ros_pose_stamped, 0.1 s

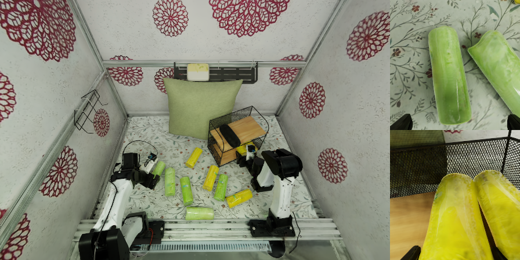R 403 -237 36, 95 21 -24, 21 -98 -6, 66. L 229 285 97, 41 -24 -88, -49 -87 1, 92. Camera -115 61 898, 63 -1 -78, -1 -100 0
right_pose: {position: {x: 0.4033, y: -0.2368, z: 0.0361}, orientation: {x: -0.786, y: -0.062, z: -0.609, w: 0.089}}
right_gripper: {position: 0.0664}
left_pose: {position: {x: 0.2291, y: 0.2853, z: 0.0973}, orientation: {x: 0.937, y: -0.247, z: 0.236, w: 0.066}}
left_gripper: {position: 0.0918}

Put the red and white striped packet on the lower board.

right_pose: {position: {x: 0.3902, y: -0.2390, z: 0.0384}, orientation: {x: -0.798, y: -0.064, z: -0.593, w: 0.086}}
right_gripper: {position: 0.0666}
left_pose: {position: {x: 0.2291, y: 0.2853, z: 0.0973}, orientation: {x: 0.938, y: -0.247, z: 0.236, w: 0.067}}
left_gripper: {position: 0.0931}
